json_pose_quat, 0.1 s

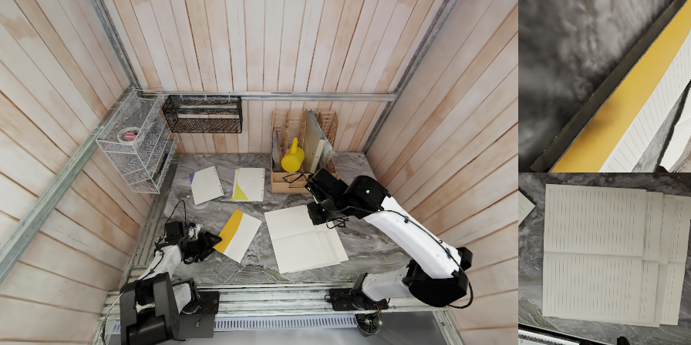R 207 -130 275, 34 10 -93, 26 -96 0, 17. L 201 234 34, 38 -64 -67, 39 -55 74, 56. Camera -113 68 884, 63 -2 -77, -2 -100 1
{"right": {"position": [0.207, -0.130, 0.275], "rotation": [0.025, -0.975, -0.130, -0.180], "gripper": 0.017}, "left": {"position": [0.201, 0.234, 0.034], "rotation": [0.395, 0.875, 0.264, 0.097], "gripper": 0.056}}

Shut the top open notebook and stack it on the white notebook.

{"right": {"position": [0.183, -0.139, 0.295], "rotation": [0.026, -0.968, -0.132, -0.212], "gripper": 0.016}, "left": {"position": [0.226, 0.264, 0.050], "rotation": [0.432, 0.856, 0.255, 0.122], "gripper": 0.057}}
